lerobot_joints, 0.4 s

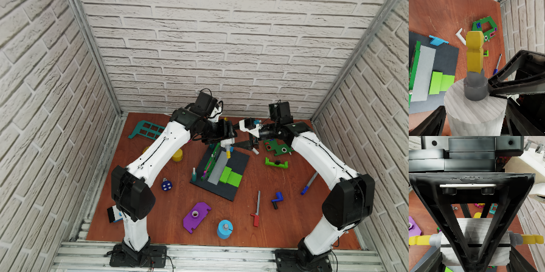R joints 18 100 90 -34 -61 -60, 367 -30 293, 5 94 -34, 95 5 30, 66. L joints -31 106 110 -55 26 -36, 367 -4 287, 25 -67 -70, -17 -74 65, 71. Camera -111 93 905, 61 -2 -79, 2 -100 4
{"right_j1.pos": 18.4, "right_j2.pos": 100.3, "right_j3.pos": 90.4, "right_j4.pos": -34.2, "right_j5.pos": -60.8, "right_j6.pos": -60.0, "right_grip.pos": 71, "left_j1.pos": -31.1, "left_j2.pos": 105.6, "left_j3.pos": 109.6, "left_j4.pos": -54.8, "left_j5.pos": 26.4, "left_j6.pos": -36.4, "left_grip.pos": 76}

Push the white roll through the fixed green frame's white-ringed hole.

{"right_j1.pos": 18.4, "right_j2.pos": 100.3, "right_j3.pos": 90.4, "right_j4.pos": -34.2, "right_j5.pos": -60.8, "right_j6.pos": -60.0, "right_grip.pos": 58, "left_j1.pos": -31.2, "left_j2.pos": 105.9, "left_j3.pos": 109.5, "left_j4.pos": -54.0, "left_j5.pos": 26.1, "left_j6.pos": -36.7, "left_grip.pos": 76}
